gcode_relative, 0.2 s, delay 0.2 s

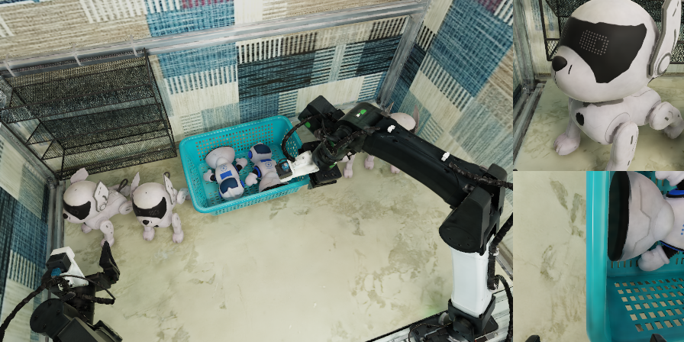R 419 -87 154, 22 21 -95, 98 1 22, 59. L 406 469 118, 99 -7 -10, -7 -100 2, 91. Camera 35 182 823, 54 -19 -82, -32 -95 1

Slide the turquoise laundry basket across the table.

T1 G91 G1 X3.1 Y3.2 Z-20.5 A0.0 B0.2 C0.0 S59.4
T2 G91 G1 X0.0 Y0.0 Z0.0 A0.0 B0.0 C0.0 S92.2
